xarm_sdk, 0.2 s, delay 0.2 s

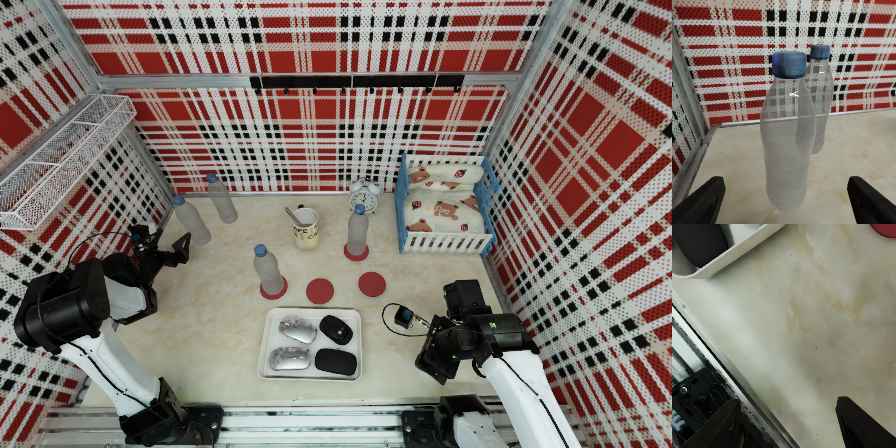R 137 -258 123, 16 22 -96, 85 -53 2, 65. L 451 432 133, 98 -17 -5, -17 -98 0, 85. Camera -49 -60 796, 64 1 -77, 1 -100 0
right.set_servo_cartesian([137.3, -258.1, 123.2, 179.1, -15.6, 58.2])
right.set_gripper_position(644)
left.set_servo_cartesian([451.3, 432.4, 132.8, 179.3, -87.4, -9.3])
left.set_gripper_position(839)

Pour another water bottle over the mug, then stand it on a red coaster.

right.set_servo_cartesian([137.5, -258.3, 123.4, 179.0, -15.7, 58.2])
left.set_servo_cartesian([510.1, 424.8, 116.2, 173.7, -86.3, -2.8])
left.set_gripper_position(849)
